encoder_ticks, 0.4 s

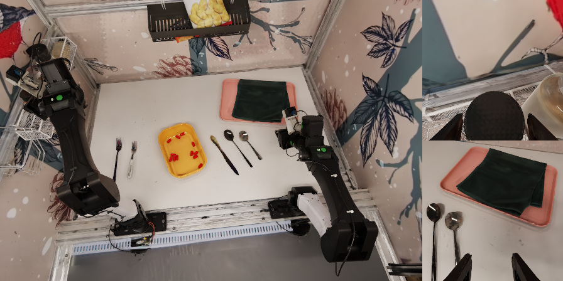R joints -3 45 33 -29 -11 -10, 269 -286 153, 75 16 -64, 21 -98 0, 41. L joints 17 87 99 -45 -49 -27, 335 538 387, 29 89 -35, 95 -31 0, 65. Camera -170 25 945, 47 -3 -88, -10 -99 -2
2019,2556,2421,1719,1922,1930,41,2247,3035,3171,1541,1488,1743,65

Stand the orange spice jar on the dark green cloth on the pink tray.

2019,2556,2421,1717,1922,1930,42,2247,3035,3171,1541,1488,1743,62
